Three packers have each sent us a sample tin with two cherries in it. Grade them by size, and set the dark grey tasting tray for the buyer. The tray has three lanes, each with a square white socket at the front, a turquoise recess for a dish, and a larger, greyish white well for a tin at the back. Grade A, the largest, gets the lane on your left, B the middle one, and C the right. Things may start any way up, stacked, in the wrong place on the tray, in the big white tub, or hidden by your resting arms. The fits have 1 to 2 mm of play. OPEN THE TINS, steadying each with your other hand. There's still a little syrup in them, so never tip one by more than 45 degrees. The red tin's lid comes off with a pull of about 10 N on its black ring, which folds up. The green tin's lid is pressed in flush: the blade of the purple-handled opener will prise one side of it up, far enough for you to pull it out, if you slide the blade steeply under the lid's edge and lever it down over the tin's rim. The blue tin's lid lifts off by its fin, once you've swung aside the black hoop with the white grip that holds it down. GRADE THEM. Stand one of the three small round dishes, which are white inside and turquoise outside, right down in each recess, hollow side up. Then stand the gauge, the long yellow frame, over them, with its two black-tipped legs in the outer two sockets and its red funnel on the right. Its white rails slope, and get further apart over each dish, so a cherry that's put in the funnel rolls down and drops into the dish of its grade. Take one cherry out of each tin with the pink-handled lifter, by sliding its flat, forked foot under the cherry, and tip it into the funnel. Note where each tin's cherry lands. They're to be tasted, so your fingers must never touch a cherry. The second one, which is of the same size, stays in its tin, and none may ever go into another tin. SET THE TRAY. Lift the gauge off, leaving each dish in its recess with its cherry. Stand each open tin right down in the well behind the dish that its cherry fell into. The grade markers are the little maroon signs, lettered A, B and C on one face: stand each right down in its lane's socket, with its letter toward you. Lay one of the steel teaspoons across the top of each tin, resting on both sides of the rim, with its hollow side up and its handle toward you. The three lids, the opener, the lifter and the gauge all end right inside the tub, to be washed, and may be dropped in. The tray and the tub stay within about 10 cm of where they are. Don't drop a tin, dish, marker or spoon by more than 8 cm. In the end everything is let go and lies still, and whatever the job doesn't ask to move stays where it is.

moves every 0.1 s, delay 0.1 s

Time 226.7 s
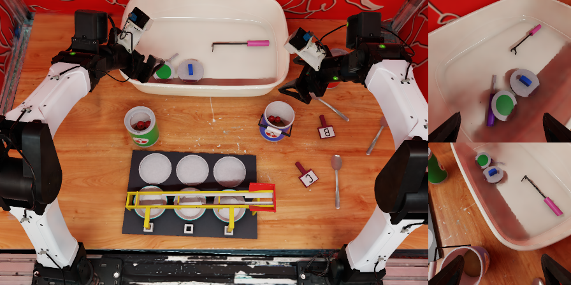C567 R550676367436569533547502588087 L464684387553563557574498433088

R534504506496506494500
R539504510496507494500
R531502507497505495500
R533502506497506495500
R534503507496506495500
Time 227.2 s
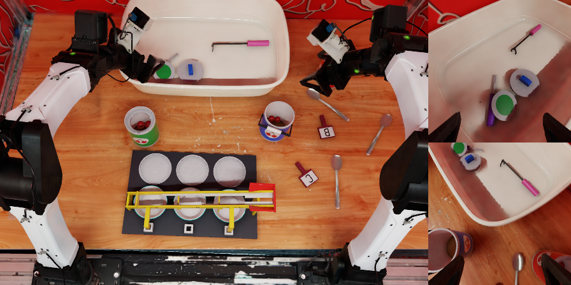C567 R564677372443574537556502583087 L464684387553563557574498433088

R538503511496507494500
R529503507496505495500
R531506506495507495500
R531506507495507495500
R532506510495508495500
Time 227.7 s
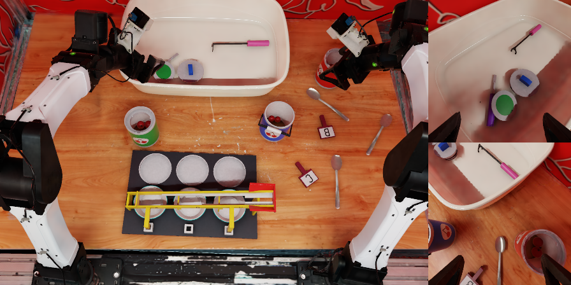C567 R576678376451578539563501578087 L464684387553563557574498433088

R528507508495507495500
R524509505494508496500
R517509504494508496500
R512508504495508497500
R510507504495507497500
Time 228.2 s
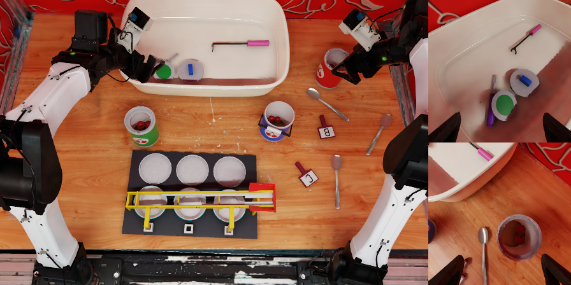C567 R587681382460583540571500571087 L464684387553563557574498433088

R509506503496506498500
R508505503497506498500
R507505502496505498500
R507504503497505498500
R507504503497505498500
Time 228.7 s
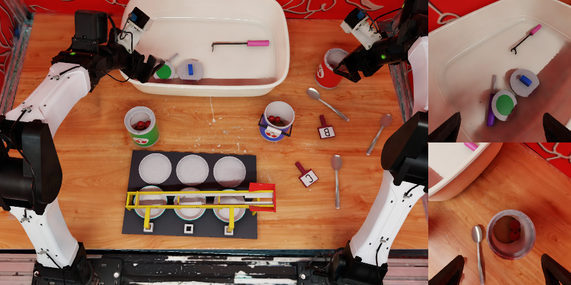C567 R590684384465585539575501566087 L464684387553563557574498433088

R504503500497504499500
R503501499
R502499499
R501499498
R500499498
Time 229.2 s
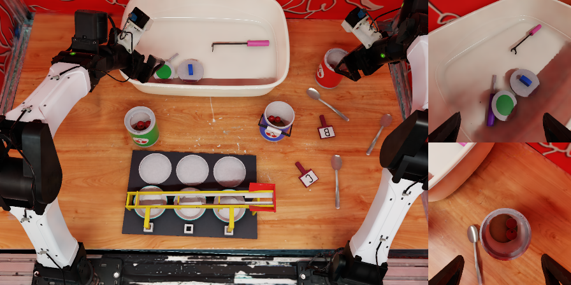C567 R591685384467586539577501564087 L464684387553563557574498433088

hold
hold
hold
hold
hold
hold
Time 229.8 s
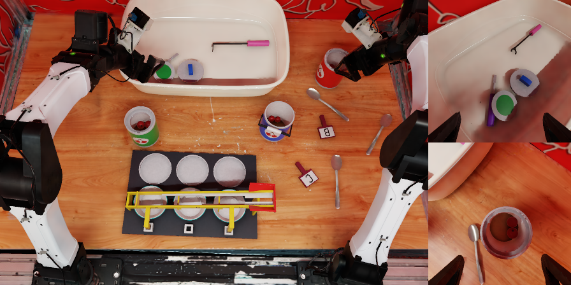C567 R591685384467587538578502563087 L464684387553563557574498433088

hold
R500505505
R501511510
R501511509
R501511506
R500506503
R500502503
R498509507
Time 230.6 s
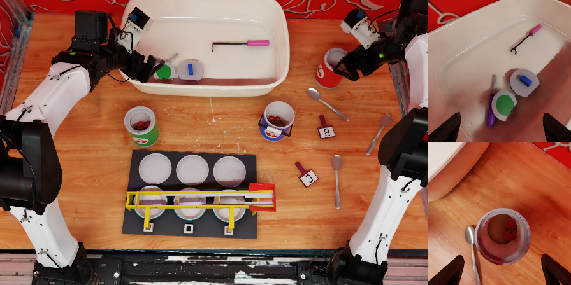C567 R592688385467587537578502563087 L464684387553563557574498433088

R496515509
R495516508
R493519507
R491520506
R490520505
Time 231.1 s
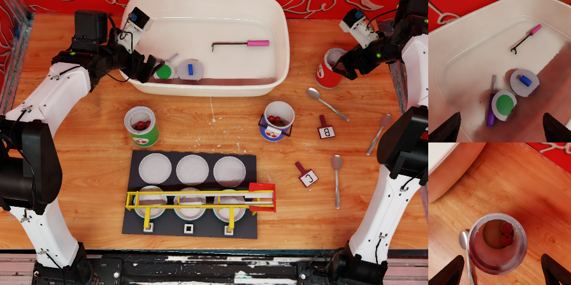C567 R592690388468586540578500562087 L464684387553563557574498433088

R491520504
R493517502
R494515503
R493515502
R492517503
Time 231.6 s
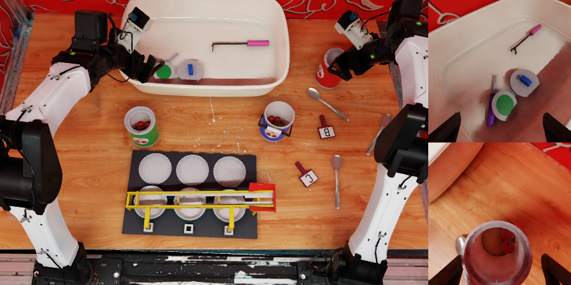C567 R591693390468586540578500562087 L464684387553563557574498433088

R492517502
R493515501
R495512499
R495510499
R495509499
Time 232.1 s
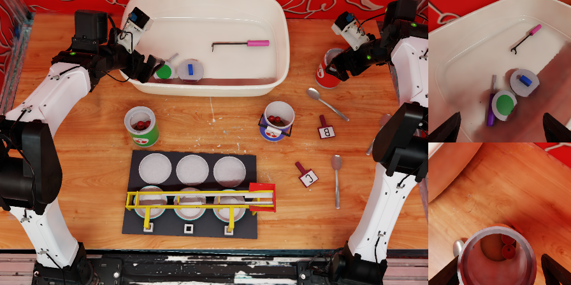C567 R590695391468586540578500562087 L464684387553563557574498433088

R495509498
R496508498
R497506499
R499503500
hold
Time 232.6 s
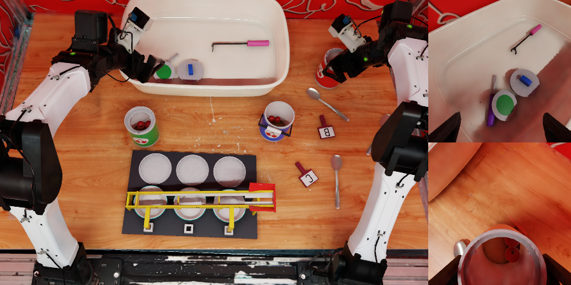C567 R589698391468587538578502563087 L464684387553563557574498433088

hold
hold
R500499500501499500460
R500499500500499500460
R500499500500499500460
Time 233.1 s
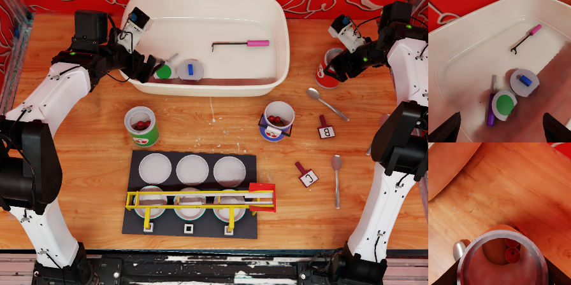C567 R589698391468587538578501563076 L464684387553563557574498433088

R500499500500500500460
R500499499500500500460
R500485499
R500471498
R494452491
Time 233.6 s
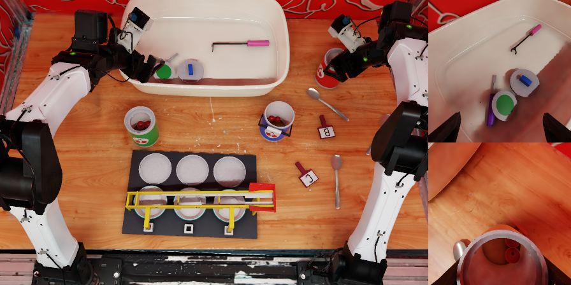C567 R589698390468587537578502563076 L464684387553563557574498433088

R488436485
R478430475
R470421467
R476428473505500501490
R474425471507500501490
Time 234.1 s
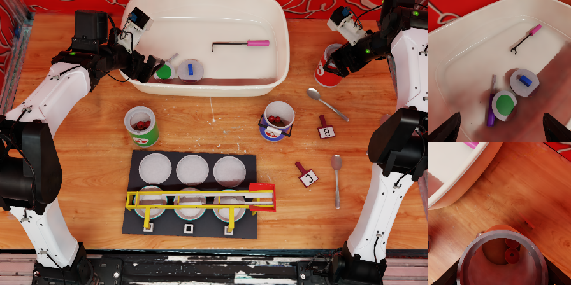C567 R583685385467589533577505564076 L464684387553563557574498433088

R472430468506501501490
R463436461503502501490
R454437457503501501490
R455444460503500501490
R461451464504500501490
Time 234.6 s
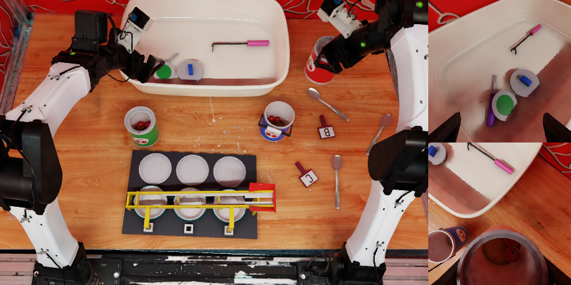C567 R568666374467588534576503565076 L464684387553563557574498433088

R468459469504500501490
R481470477503501501490
R479473478504497501490
R474473477504493501490
R466471473505490501490
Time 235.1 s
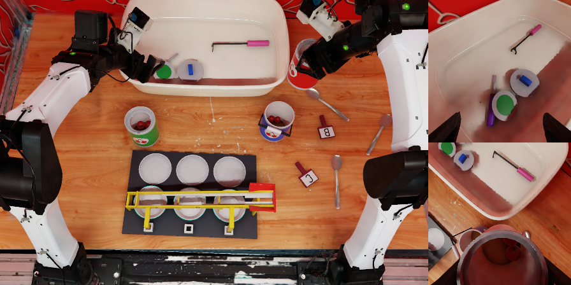C567 R556659366465588532573504568076 L464684387553563557574498433088

R472470477506491501490
R472471477507490502490
R471474477507489502490
R465477476506487502490
R470478480506489502490
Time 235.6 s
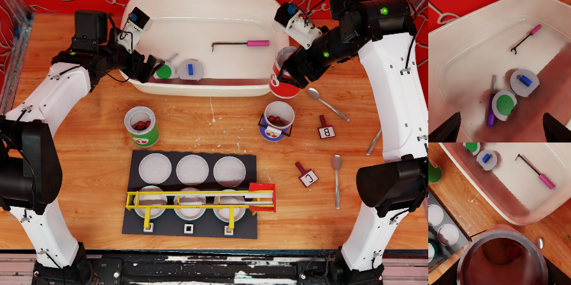C567 R542657359462589526563505577076 L464684387553563557574498433088

R470482481506489503490
R470486482506489503490
R464489481507487504490
R469484486508489504490
R469485490509488505490
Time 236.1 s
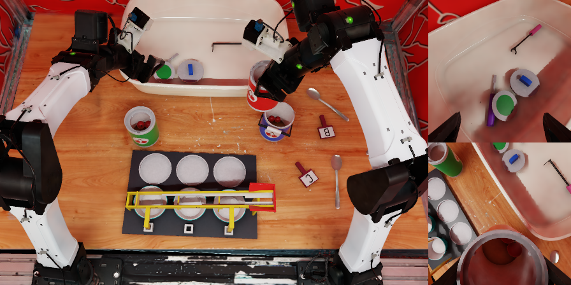C567 R531661353460590518553507585076 L464684387553563557574498433088

R469488493510488506490
R464496492509486506490
R470493492508488506490
R469493495508492507490
R470499498508496507490
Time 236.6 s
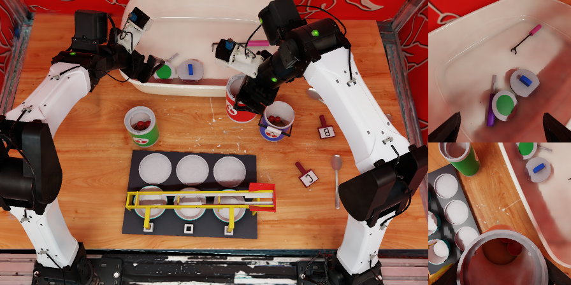C567 R519667348459590512539506592076 L464684387553563557574498433088

R466508498507498506490
R473498499507499506490
R475497504509501507490
R477502508509502507490
R476513507508502506490
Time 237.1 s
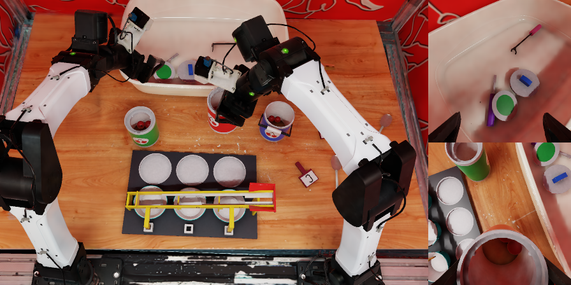C567 R508677345457590510534506594076 L464684387553563557574498433088

R480502506508502506490
R481504509508501506490
R485508512508502506490
R487514511507502505490
R487515510506502505490
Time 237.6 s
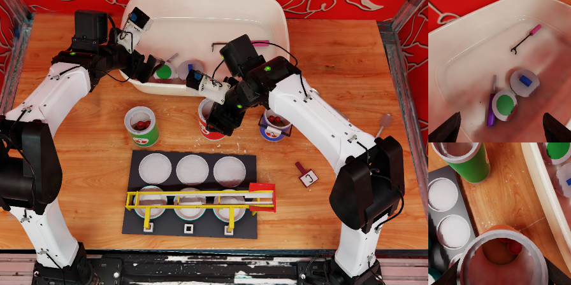C567 R503688344456589511535505594076 L464684387553563557574498433088

R488505510506501505490
R490496511506501505490
R492490510506501504490
R493489508505501504490
R494490507505501504490
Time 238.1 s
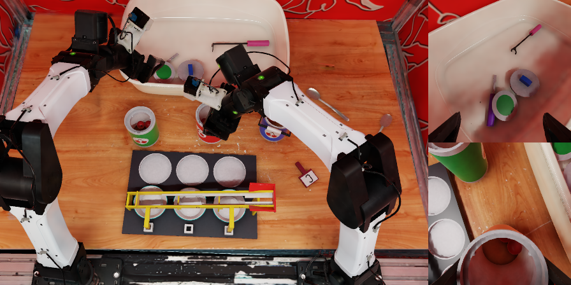C567 R501693345455588513535504594076 L464684387553563557574498433088

R495496506504501504490
R496501505504500503490
R497504503503500502490
R497503503503500502490
R497503503502500502490
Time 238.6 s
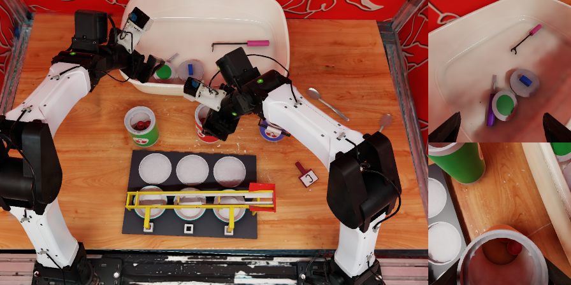C567 R501695346454588515536503593076 L464684387553563557574498433088

R497503503
R497504503
R497506503
R498506502
R498503502
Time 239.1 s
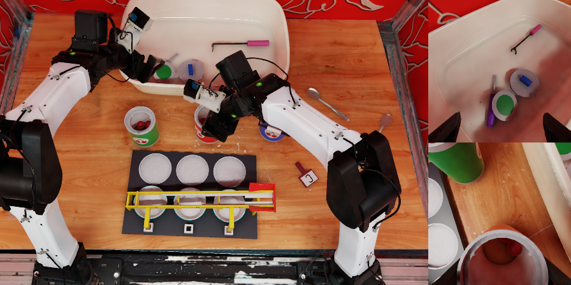C567 R501698346453587516536502593076 L464684387553563557574498433088

R498500502
R498499502
R498499501
R499499501
hold
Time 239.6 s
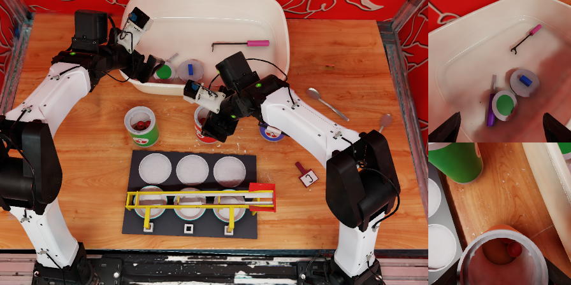C567 R500698346453587516536502593076 L464684387553563557574498433088

hold
hold
hold
hold
hold
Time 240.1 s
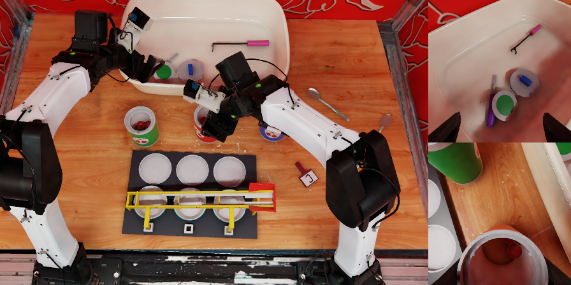C567 R500698347453587517536502593076 L464684387553563557574498433088

hold
hold
hold
hold
hold
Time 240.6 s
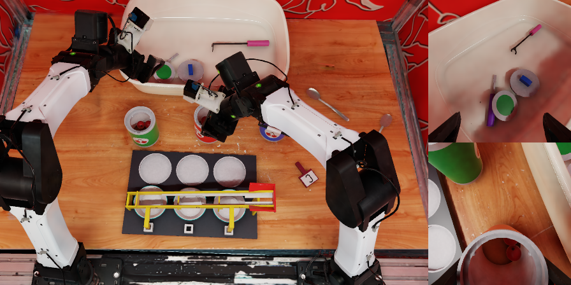C567 R500698347453587517536502593076 L464684387553563557574498433088

hold
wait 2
R499500500500500500514 L500500500500500500460
R499500500500500500512 L500500500500500500460
R500500500500500500511 L500500500500500500472
L500500500500500500492
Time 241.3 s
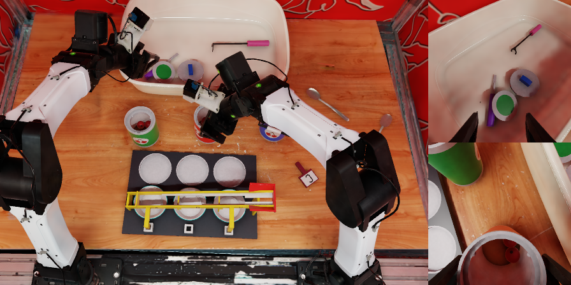C567 R500698347452586517535501593086 L464684387553563557574498433047

R502501499
R502501499
R502501499
R502501499
R507491497 L499494487
R513480495 L497487473
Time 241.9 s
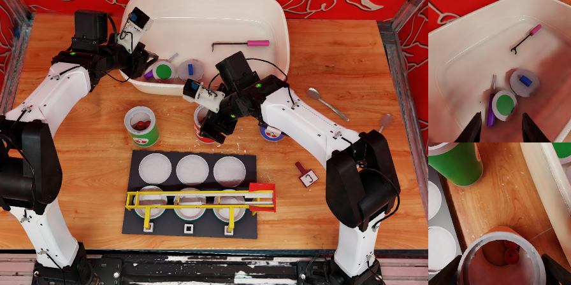C567 R500698347452586517535502593086 L464684387553563557574498433042

R516475494 L496483467499501501500
R518462495 L495472462501505500500
R521453498503499501500 L495468460501510500500
R523450499503499501500 L494474453499513500500
R522455505504503502500 L494479449497516500500
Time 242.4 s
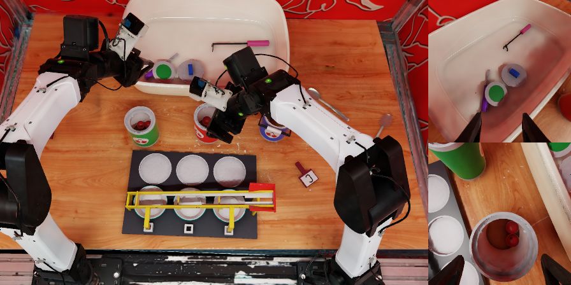C567 R504693344454588515536504593086 L463678378554563556572499431042

R521463510504507502500 L496482446497517499500
R520470514504510502500 L498483444497518498500
R517477521504513503500 L499482442497517496500
R516480526505516503500 L500480442498517494500
R515481531507518503500 L501480442499517493500
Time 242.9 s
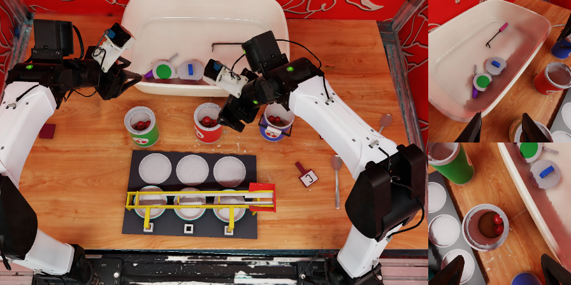C567 R511683349454586521545503589086 L458668361564562546559499419042

R513483537509519504500 L501480442500516492500
R511486541510519504500 L502479442501516491500
R511489543510520504500 L502479443501515490500
R510495545509520503500 L502477443502514489500
R510501547508521503500 L502477443503513488500
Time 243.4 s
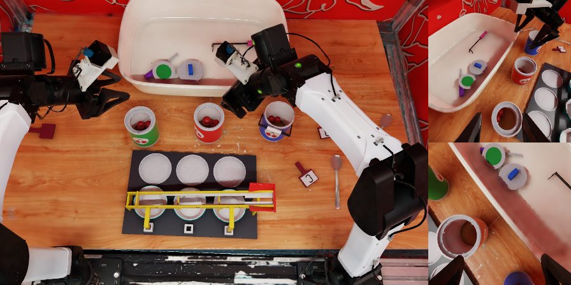C567 R516680359457583535563500578086 L455660345574555538546498411042

R510506548507520503500 L503478443503512487500
R511508548507521503500 L504477444504511486500
R511506549508521503500 L504477444505510486500
R509504547509520503500 L504477446505509486500
R509504548509520503500 L506483459503507488500
